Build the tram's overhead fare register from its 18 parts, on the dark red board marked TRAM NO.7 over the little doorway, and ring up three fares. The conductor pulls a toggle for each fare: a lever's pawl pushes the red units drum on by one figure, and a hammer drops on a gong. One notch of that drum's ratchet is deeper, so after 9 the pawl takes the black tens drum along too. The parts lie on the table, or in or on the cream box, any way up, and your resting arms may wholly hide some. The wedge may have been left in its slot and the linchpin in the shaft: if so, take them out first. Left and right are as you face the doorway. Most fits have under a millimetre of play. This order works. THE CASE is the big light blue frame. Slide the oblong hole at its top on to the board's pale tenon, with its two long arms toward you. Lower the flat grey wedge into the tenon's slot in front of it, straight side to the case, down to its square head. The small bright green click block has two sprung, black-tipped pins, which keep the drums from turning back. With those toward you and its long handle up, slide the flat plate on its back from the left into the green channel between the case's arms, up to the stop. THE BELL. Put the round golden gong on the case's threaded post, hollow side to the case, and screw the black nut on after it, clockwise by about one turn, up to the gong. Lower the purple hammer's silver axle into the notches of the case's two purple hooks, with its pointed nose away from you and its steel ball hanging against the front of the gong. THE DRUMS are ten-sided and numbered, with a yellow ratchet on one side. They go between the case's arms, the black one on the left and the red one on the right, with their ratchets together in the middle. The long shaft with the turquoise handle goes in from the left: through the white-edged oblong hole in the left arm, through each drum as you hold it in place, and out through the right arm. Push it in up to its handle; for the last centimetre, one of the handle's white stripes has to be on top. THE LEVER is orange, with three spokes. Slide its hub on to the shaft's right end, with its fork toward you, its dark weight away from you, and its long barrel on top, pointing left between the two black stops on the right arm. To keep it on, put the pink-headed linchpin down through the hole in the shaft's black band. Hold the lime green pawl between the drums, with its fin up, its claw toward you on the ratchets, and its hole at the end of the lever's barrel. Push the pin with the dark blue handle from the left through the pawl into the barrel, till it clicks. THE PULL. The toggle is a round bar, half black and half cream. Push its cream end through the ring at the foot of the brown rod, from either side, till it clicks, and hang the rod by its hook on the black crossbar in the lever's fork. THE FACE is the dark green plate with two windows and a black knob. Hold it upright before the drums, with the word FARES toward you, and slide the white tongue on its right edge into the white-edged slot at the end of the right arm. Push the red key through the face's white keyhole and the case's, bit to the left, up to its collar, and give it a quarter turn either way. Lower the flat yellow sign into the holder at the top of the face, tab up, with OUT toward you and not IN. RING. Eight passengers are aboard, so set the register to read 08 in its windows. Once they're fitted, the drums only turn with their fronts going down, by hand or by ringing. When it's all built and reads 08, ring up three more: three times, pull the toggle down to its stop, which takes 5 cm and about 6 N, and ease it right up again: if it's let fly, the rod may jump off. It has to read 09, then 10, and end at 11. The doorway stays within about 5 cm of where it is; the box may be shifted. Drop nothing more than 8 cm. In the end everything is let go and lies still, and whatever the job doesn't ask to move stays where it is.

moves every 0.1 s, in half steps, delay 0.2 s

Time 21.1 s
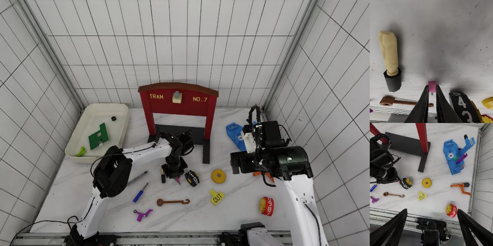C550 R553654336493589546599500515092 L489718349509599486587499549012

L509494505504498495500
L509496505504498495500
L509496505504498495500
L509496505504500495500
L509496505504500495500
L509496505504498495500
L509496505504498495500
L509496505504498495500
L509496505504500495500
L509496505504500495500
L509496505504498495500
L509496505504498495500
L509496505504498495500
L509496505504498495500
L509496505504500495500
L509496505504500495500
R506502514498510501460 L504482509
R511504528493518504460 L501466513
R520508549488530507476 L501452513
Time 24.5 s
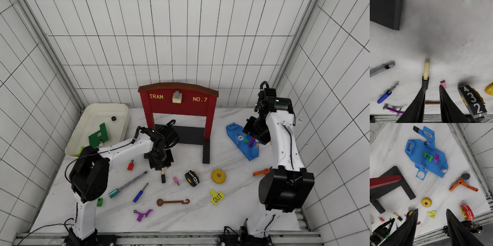C550 R570667370501598521583511445051 L475708357509600502595490530025

R538550521482534505500 L511410565555516476500
R542560520480536505500 L510402567560518477500
R545564517478540504500 L511394574566520479500
R536550512482532503500 L513400564557516481500
R536552506481530503500 L517388565562516480500
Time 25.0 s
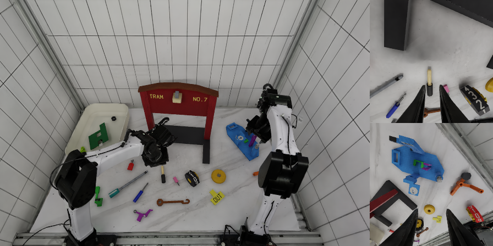C550 R578677378501599512567508426051 L471705362514597521597483515025

R533552501481528503500 L521382568567518481500
R534548503482528503500 L515374564573518485500
R534552499481526503500 L519358567577518484500
R521540491483518501500 L525368561565514483500
R512526487487512501500 L527362559567512483500
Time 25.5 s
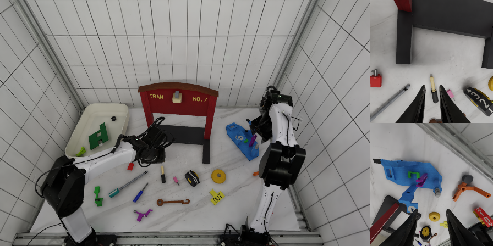C550 R585685383500600507553506416051 L468699367516590540599483499025

R504516485487508501500 L528356556571512484500
R504516485489506501500 L529342552577512486500
R504514485489504501500 L529350545565508483500
R504516485489504501500 L530338548567508481500
R504516485489502501500 L525360538555506480500
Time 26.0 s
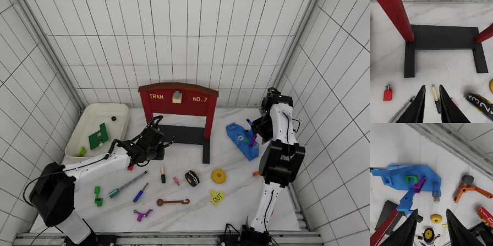C550 R586687383500600505549505413051 L468692372516580558599489488025

R503514488490502499500 L528346535561504482500
R500510492494500500500 L525358528551504481500
R499504496 L529338529560504479500
L522352525552502479500
L519362522546502477500
